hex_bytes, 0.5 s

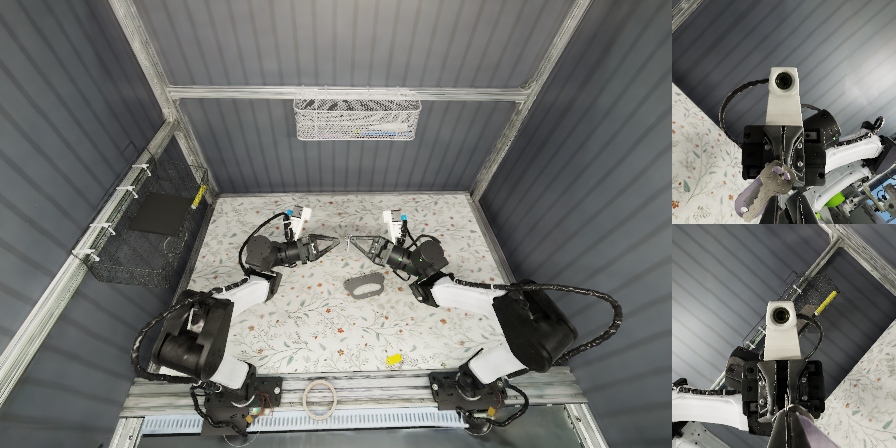R 56 585 420, -93 -23 30, 2 75 66, 1. L 1 586 414, 97 -17 17, -1 -74 -67, 13. Camera 876, 1 78 63, 100 -1 0

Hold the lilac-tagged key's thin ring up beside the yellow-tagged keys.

8008018057F980E804FFF809803863800800800DFE
